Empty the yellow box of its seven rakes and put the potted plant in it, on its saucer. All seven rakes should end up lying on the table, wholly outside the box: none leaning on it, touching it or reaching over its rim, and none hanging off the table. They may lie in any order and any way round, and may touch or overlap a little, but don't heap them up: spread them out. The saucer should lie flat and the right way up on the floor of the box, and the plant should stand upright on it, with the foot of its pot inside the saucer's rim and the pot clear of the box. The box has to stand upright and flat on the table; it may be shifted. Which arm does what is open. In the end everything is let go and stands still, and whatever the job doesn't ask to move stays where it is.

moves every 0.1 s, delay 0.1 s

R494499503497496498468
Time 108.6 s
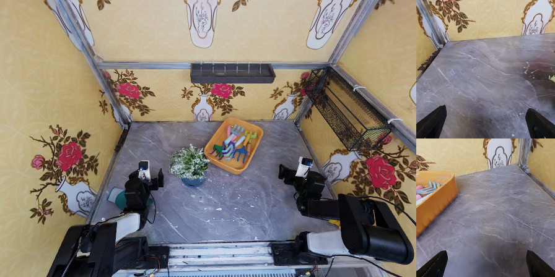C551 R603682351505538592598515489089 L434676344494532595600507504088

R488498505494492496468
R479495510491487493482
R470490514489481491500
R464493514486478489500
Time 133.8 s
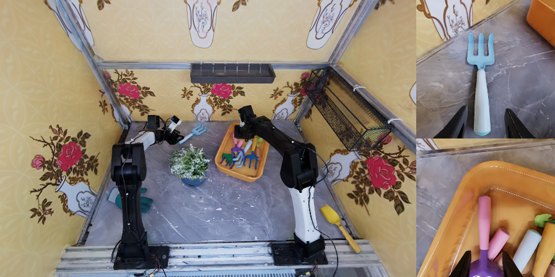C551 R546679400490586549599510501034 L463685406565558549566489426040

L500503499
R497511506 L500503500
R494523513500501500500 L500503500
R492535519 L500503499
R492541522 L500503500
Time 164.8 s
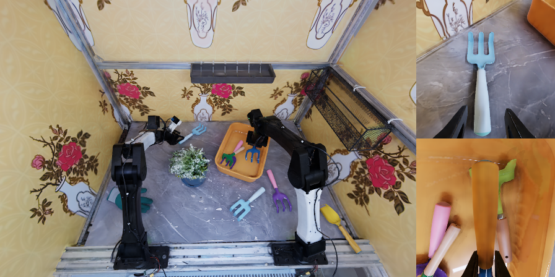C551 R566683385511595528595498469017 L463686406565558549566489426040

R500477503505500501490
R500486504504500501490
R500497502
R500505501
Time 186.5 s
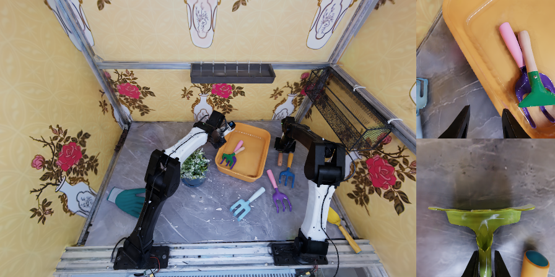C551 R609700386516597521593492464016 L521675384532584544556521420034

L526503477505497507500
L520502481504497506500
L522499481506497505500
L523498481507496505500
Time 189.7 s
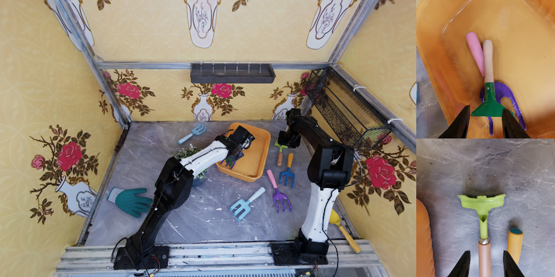C551 R608685385515596522593494463036 L536678371521583552555534424034

R500506499
R500506499
R500506499
R500506499
R500506499
R500505499
R500505499
R500505499
R500505499
R500505499
R500505499
R500504499
R500503500
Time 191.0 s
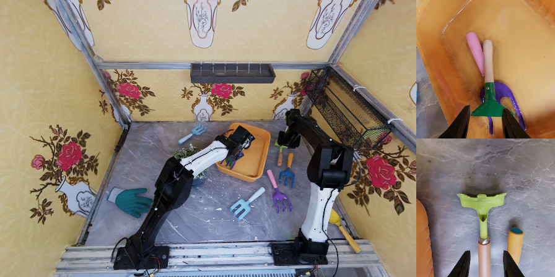C551 R608686384516597521593493463036 L536678371521583552555534424034

hold
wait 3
L504510504
L508520509499498500500
L511531516
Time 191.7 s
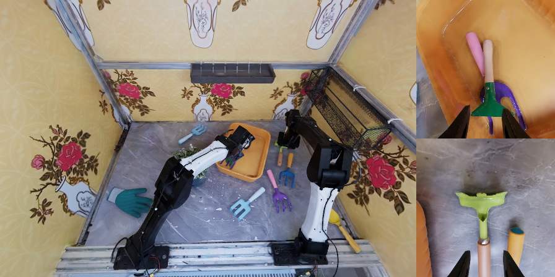C551 R608686384516597520593493463036 L536678371521582552555534424034

L513544521499497500500
L510554520497497502500
L507553518497498502500
L507541516
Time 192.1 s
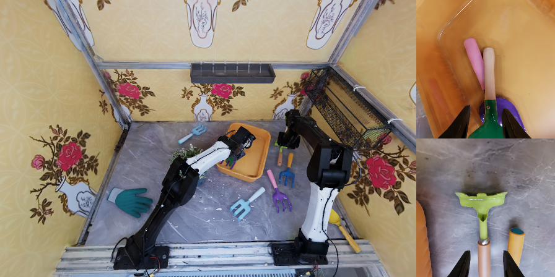C551 R608686384516597521593493463036 L539686377521582553556534424034

L506531513
L506522509
L504519505
L503520502
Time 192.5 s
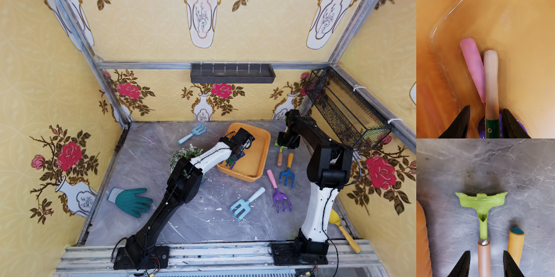C551 R608686384516597521593493463036 L540690380520582553557534425034

L503519502
L502520501
L502521501
L501520500498499501473
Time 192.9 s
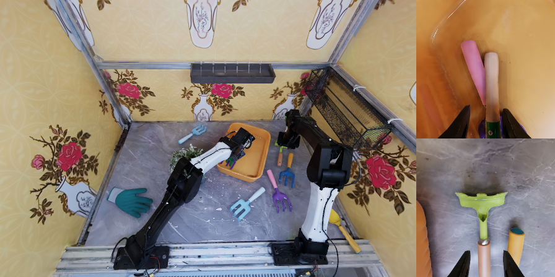C551 R608686384516597521593493463036 L541691381521582553557534425034

L500514499499499501473
L501504500500500500487
L500502499500499500491
L500502499500499500491
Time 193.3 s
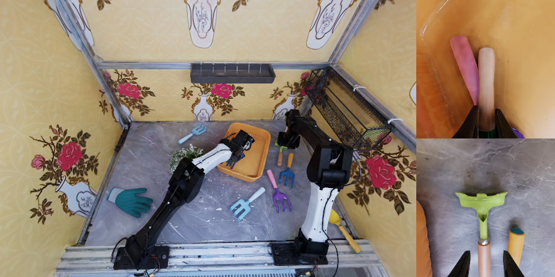C551 R608686384516597521593493463036 L541695381520583552556534425017

L500502499500499500491
L498489498
L497476496
L489461487
L482445479
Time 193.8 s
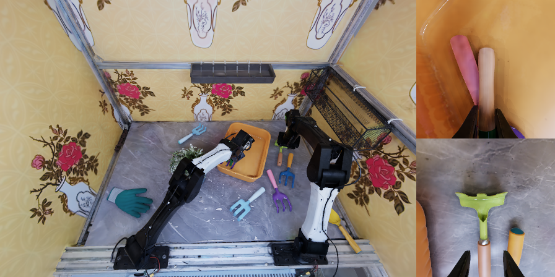C551 R608686384516597521593493463036 L541695380520583552557533425017

L481431477
L485419481
L492432490504500497490
L494453493
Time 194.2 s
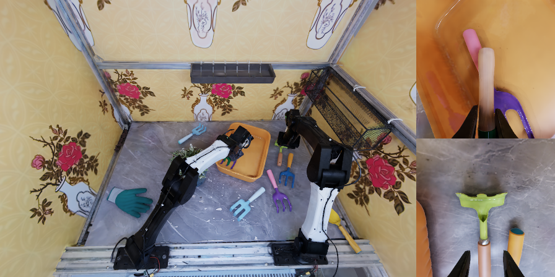C551 R608686384516597521593493463036 L536683376519584551557533425017

L495470494
L496476494
L498475496
L498474497
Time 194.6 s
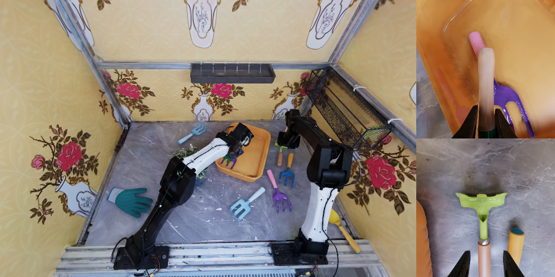C551 R608686384516597521593493463036 L535680375518585550557533424017

L499474498503501498490
L500475500503500498490
L501480501503500498490
L501492501
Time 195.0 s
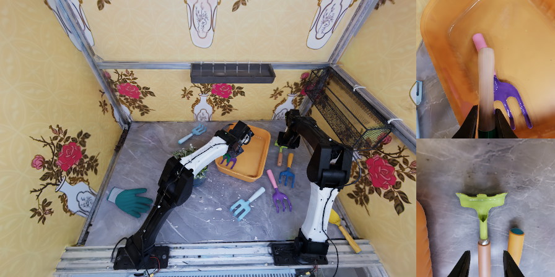C551 R608686384516597521593493463036 L535672374520583552557533425017

L499504499
L499509499
L499509499
L499509499
L499509499
L499509499
L499509499
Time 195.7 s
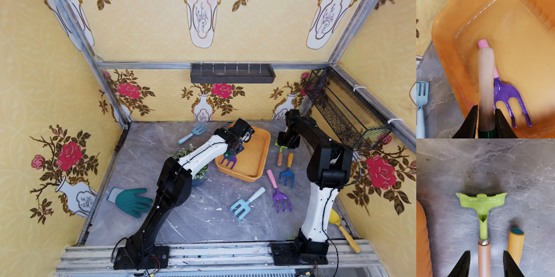C551 R608686384516597521593493463036 L535671374520582553558534426017

L500507500
L500505500
L501504501
L501504501
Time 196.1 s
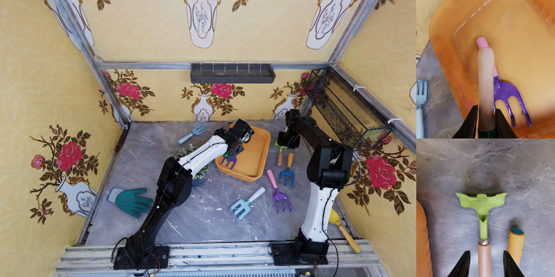C551 R608686384516597521593493463036 L535672374520583552557534425017

L501503501
L501503501
L501503501
L501503501
R493490499502501500505 L495494506501501499490
R486479499503502500505 L489482512502501497490
R474473499505503499500 L481474518503502496490
R466467499506504499500 L473467526503501494490
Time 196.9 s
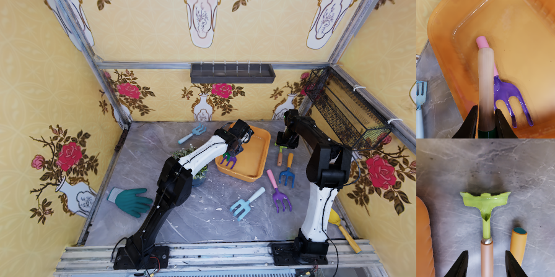C551 R605685385516596521593493464041 L533673376519583552557533425017

R464463497507505499500 L469460529504502493490
R463463497508507499500 L469457528505503492490
R465465497509508499500 L469458524505504492490
R465469497508509499500 L470457520505505492490
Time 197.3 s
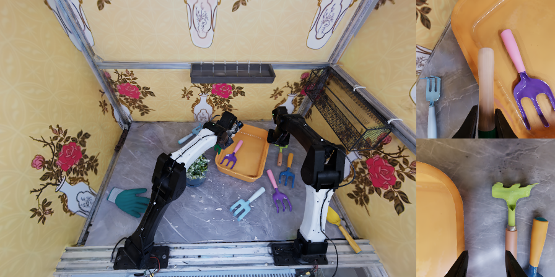C551 R592681386517595525593493464041 L522671385520583552559533426017

R464475498508508499500 L469458519505505491490
R463479499508509499500 L467459519505505491490
R463484499508509499500 L466463519504505492490
R464488500508509500500 L465471516503505493490
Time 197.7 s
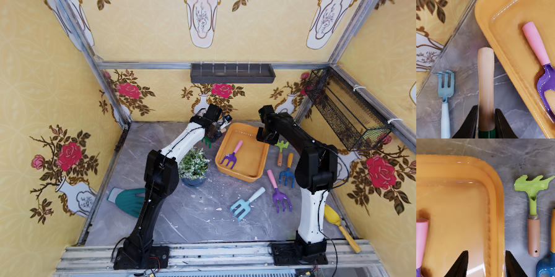C551 R578677386518593530592495461041 L510668392523582552560530426017

R465493501507509499500 L465476513503506493490
R466499502507509499500 L465481510502506494490
R465504503506509499500 L466488506501506494490
R465511502505509498500 L467492504501506494490
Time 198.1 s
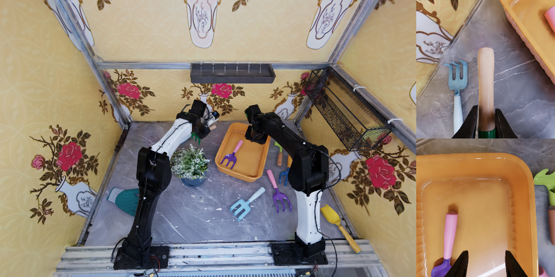C551 R562674387519591537590498457041 L495670399526583549561526425017

R465512503505509498500 L468494502501506494490
R468509502505509498500 L471496500501506494490
R471506502505509498500 L473497499501506495490
R474504501505509498500 L474498497501506495490
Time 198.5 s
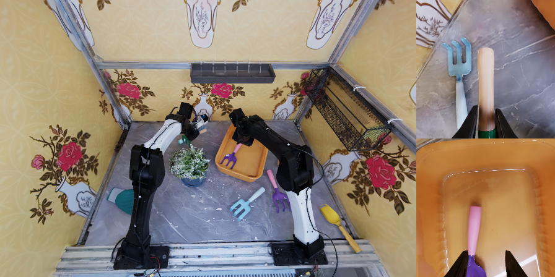C551 R550678388521589541589500455041 L483677399527586543560520423017

R487503499503508498500 L486490498503506495490
R499503497501506497500 L487493496502505495490
R508503496500506497500 L487498496501505496490
R511502498500505497500 L484506493499505496490
